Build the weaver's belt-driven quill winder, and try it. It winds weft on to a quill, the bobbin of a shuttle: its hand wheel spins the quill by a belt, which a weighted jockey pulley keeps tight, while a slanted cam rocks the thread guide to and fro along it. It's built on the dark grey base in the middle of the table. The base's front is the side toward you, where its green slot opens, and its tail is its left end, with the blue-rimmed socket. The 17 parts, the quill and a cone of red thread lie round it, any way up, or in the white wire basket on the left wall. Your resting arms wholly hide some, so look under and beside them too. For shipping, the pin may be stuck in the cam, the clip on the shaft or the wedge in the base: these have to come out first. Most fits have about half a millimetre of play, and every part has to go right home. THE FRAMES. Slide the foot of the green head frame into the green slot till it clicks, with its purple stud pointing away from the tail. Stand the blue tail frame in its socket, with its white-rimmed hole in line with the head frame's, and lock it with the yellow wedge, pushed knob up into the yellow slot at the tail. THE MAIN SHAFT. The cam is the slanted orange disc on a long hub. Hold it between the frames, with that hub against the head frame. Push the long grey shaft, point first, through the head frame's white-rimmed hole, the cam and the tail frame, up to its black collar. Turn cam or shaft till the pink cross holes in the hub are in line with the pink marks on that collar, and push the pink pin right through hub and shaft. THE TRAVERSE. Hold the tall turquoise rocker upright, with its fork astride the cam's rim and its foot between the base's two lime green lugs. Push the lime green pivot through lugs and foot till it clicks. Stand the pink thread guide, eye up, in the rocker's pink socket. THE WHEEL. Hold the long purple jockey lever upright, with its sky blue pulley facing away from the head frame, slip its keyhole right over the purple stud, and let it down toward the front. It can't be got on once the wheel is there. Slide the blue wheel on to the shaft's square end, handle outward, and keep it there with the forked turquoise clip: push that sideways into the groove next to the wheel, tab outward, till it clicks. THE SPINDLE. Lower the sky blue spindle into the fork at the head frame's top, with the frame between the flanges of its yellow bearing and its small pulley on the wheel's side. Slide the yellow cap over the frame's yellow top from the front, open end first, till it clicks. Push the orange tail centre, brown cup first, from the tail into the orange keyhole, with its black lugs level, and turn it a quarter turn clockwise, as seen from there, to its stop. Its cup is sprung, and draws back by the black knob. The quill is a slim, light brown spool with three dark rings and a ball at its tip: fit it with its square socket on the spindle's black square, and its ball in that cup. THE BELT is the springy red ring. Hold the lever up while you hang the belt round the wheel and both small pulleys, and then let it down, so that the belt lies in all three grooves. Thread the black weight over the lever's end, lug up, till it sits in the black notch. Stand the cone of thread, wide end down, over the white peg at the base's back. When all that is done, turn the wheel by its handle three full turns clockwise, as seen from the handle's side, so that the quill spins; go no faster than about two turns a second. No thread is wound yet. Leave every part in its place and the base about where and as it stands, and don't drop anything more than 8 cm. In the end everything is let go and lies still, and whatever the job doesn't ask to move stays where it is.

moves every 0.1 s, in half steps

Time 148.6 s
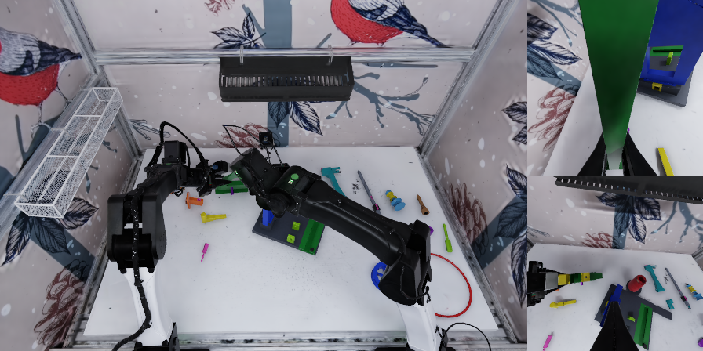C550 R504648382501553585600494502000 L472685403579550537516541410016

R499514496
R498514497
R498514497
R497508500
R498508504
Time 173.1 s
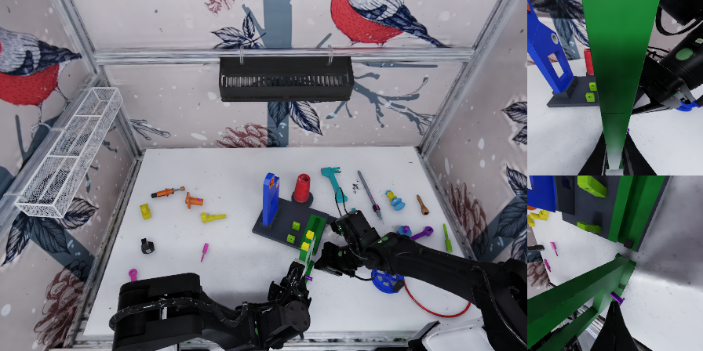C550 R536701338444581516581558490000 L524692330539529587591500459016

L490496513507492502490
L489496511506492501490
L489496511506492501490
L487496513506490501490
L487496510506490501490
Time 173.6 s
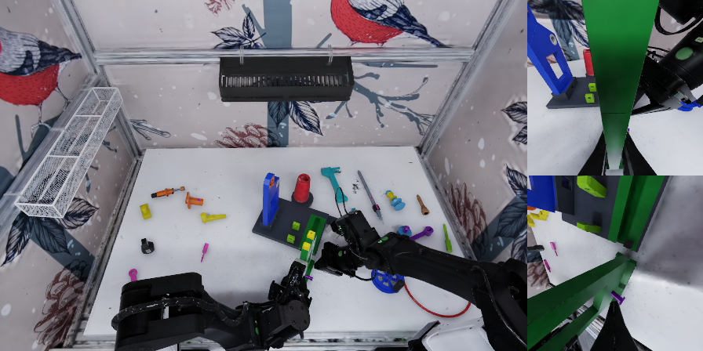C550 R536701338444581516581558490000 L525692330540529587591500459016

L487496510506492501490
L487496510504492499490
L488494507503492500490
L492494503502494499490
L496496501
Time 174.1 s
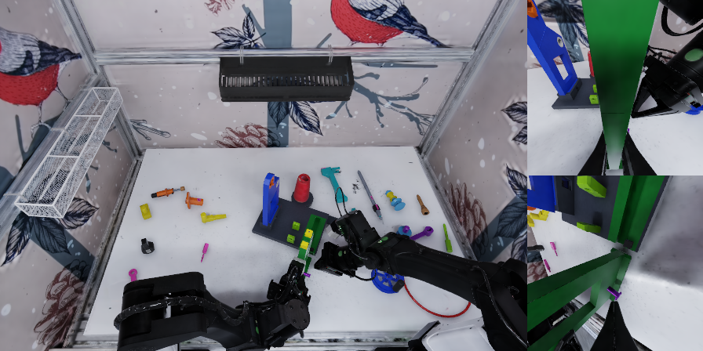C550 R536701338444581516581558490000 L523692332536528589592502462016

hold
hold
hold
hold
hold
L502498503
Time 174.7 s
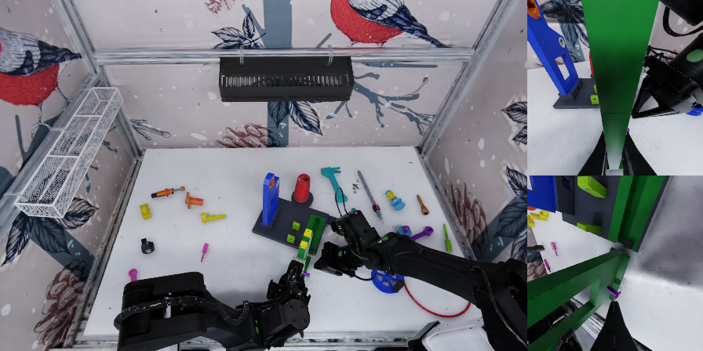C550 R536701338444581516581558490000 L523692332536527589593502463016

L503498510500502497490
L505498514
L506498511
L509500505500506497490
L512502499499508498490
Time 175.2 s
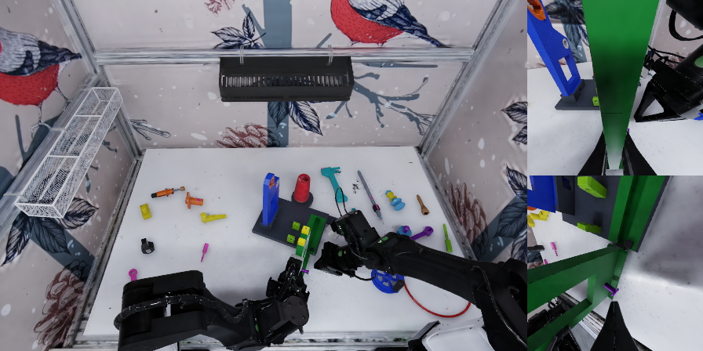C550 R536701338444581516581558490000 L522691334534526590593500464016

L512504499499508498490
L510504500500506500490
L509504498500506500490
L507506500
L504506499
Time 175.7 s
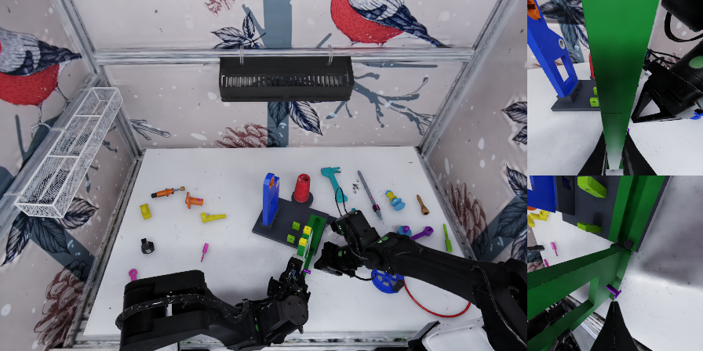C550 R536701338444581516581558490000 L523691333537526589592500462016

L503504500
hold
hold
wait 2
L501502504
L502502509500502500490
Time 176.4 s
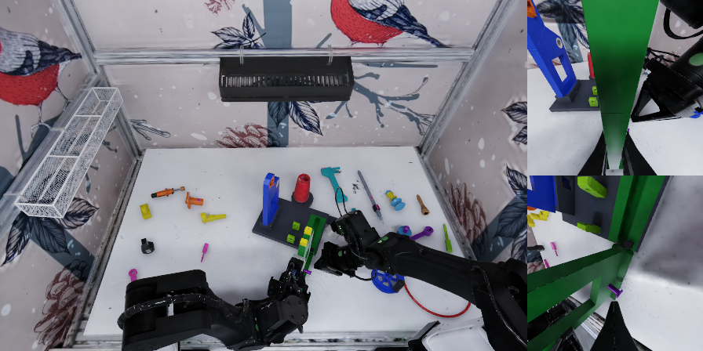C550 R536701338444581516581558490000 L524692334537527589592500461016

L504502512
L508498514
L510496513
L512496516
L514496522
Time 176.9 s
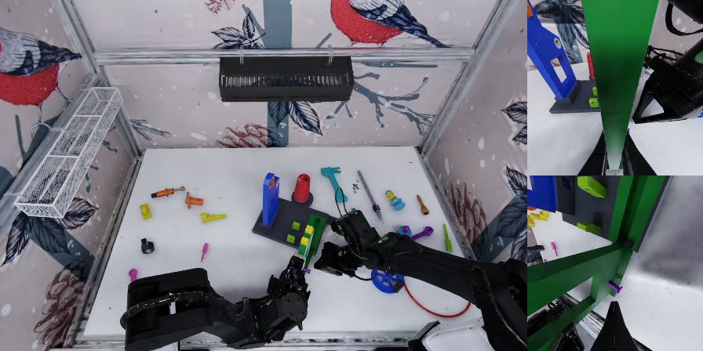C550 R536701338444581516581558490000 L524692335538527589592502460016

L515496526
L514494527498498494490
L512494526498498494490
L512496526497498492490
L512496526496498495490
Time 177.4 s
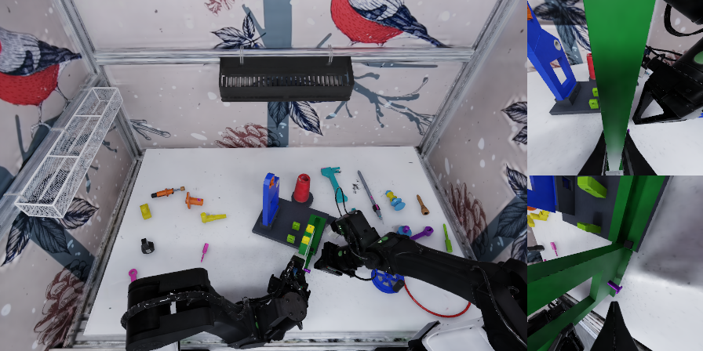C550 R536701338444581516581558490000 L524692335538526589592503460016

L511496524496498495490
L511498524496498495490
L511498524496498495490
L513498523496498495490
L511500521496498495490
L511500521
L511500521
L511500521
L510500520
L510502520
L510502520
L510502520
L510502520
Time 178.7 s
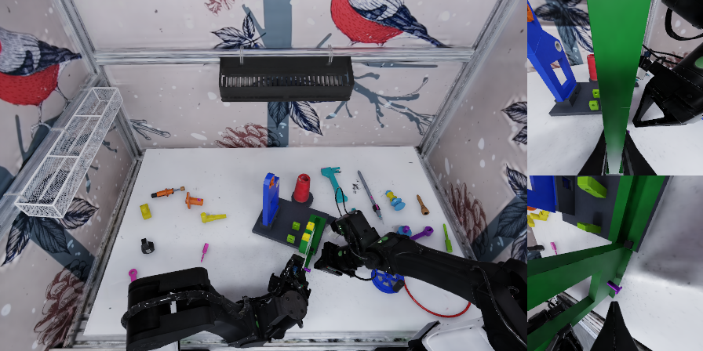C550 R536701338444581516581558490000 L524691336538525589592502461016

L510502520
L510502520
L510502520
L510502520
L510502520
L505500509
L500500500
hold
L498504501
L502506499495500496490
L503506498495502496490
L505508496495502496490
L506508495
L508506494
L508506494
L508504494
L508502494
L506500498
L503500500
L505502504
L507504510
L508504514
L510504520
L510504520
L511504517
L511504517
L509504518
L511504517
L509504518
L509504518
L511504517
L511504517
L511504517
L511504517
L511504517
L511504517
L507504510
L505504504
L503504498
L501504492
L500504487
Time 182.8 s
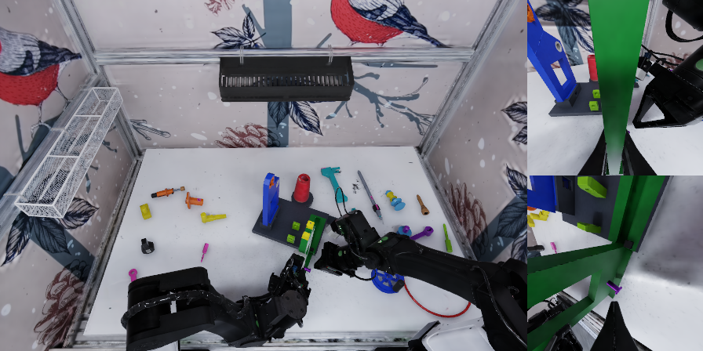C550 R536701338444581516581558490000 L524691336538525589592501461016

L502506486
L499506483
L496506478
L495504476
L494502482
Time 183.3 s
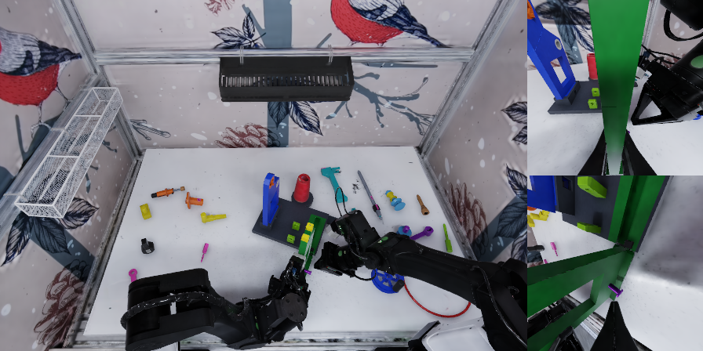C550 R536701338444581516581558490000 L524691334538525589592500460016

L493502488
L494502492
L494502492
L494502492
L494502492
